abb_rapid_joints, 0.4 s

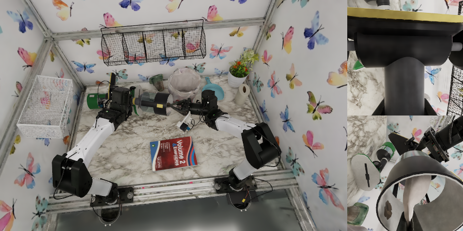R joints 23 88 50 27 -48 -114, 341 -30 241, 33 93 -13, -19 20 96, 6. L joints -23 82 68 -24 -20 -98, 403 198 246, 83 2 -56, 56 -11 82, 36. Camera -187 3 970, 54 -4 -84, -10 -100 -2
T_ROB_R: MoveAbsJ [22.9,88.3,49.7,27.0,-47.5,-113.6], vmax, fine, tool0;
T_ROB_R: g_MoveTo 5.7;
T_ROB_L: MoveAbsJ [-22.7,81.5,68.3,-23.6,-19.9,-97.7], vmax, fine, tool0;
T_ROB_L: g_MoveTo 36.3;

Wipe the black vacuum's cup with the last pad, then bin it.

T_ROB_R: MoveAbsJ [20.5,90.2,53.6,24.0,-50.2,-108.3], vmax, fine, tool0;
T_ROB_R: g_MoveTo 0.0;
T_ROB_L: MoveAbsJ [-22.9,81.6,68.5,-22.9,-20.4,-98.9], vmax, fine, tool0;
T_ROB_L: g_MoveTo 0.0;
